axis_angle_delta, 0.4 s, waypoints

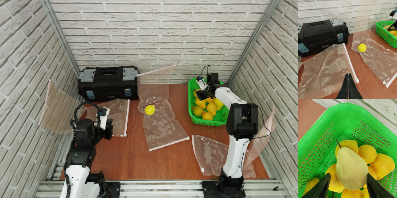R 555 -311 102, 59 -5 -81, 33 -90 30, 68. L 266 252 228, 86 -31 -41, -34 -94 -1, 0. Camera -127 67 883, 63 -1 -78, -1 -100 0

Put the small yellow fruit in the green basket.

right position: -4.5 2.4 8.2; rotation: 0.53 -0.47 -0.70 3.7; gripper: 8.2
left position: 0.0 0.0 0.0; rotation: -0.66 -0.56 -0.49 0.1
